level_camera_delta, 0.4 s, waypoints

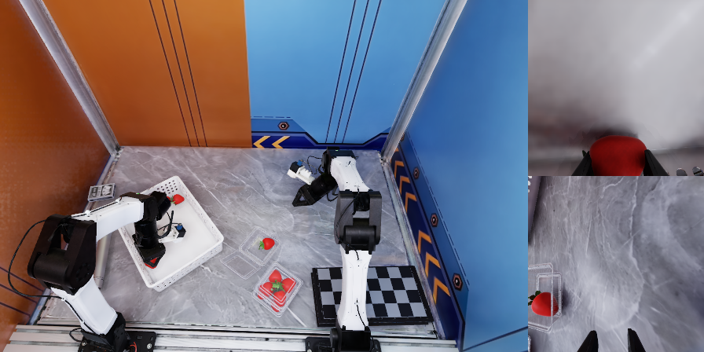R 107 840 576, -63 77 -3, 54 47 70, 23. L -367 889 391, -14 97 -22, 62 -9 -78, 36. Camera 920, -1 77 64, 100 1 0

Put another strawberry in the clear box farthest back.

R500500500500500500499 L503451507504503496489
